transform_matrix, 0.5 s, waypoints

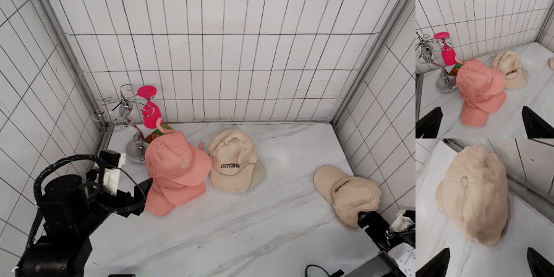R 196 -484 88, 71 -13 -69, -59 -65 -48, 91. L 215 246 384, 86 -35 -38, -38 -93 0, 91. Camera -96 61 903, 64 0 -77, -1 -100 0
right matrix: 0.392 -0.586 0.710 0.196 -0.746 -0.654 -0.129 -0.484 0.539 -0.479 -0.693 0.088; gripper: 0.091
left matrix: 0.351 -0.378 0.857 0.215 -0.147 -0.926 -0.348 0.246 0.925 -0.004 -0.381 0.384; gripper: 0.091

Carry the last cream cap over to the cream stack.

right matrix: 0.380 -0.553 0.742 0.203 -0.742 -0.661 -0.112 -0.480 0.552 -0.508 -0.661 0.094; gripper: 0.092
